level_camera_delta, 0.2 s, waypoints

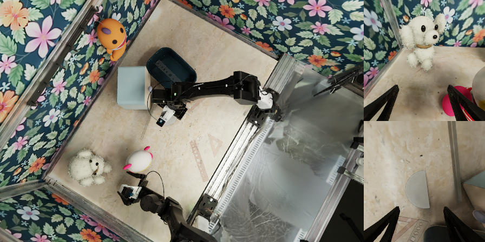R -55 1034 154, -17 97 -19, -83 -3 56, 83. L -258 987 -179, -88 29 38, 40 3 91, 92. Camera 1088, 0 99 10, 100 0 0

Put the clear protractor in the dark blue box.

R503500482496488497501 L500500500
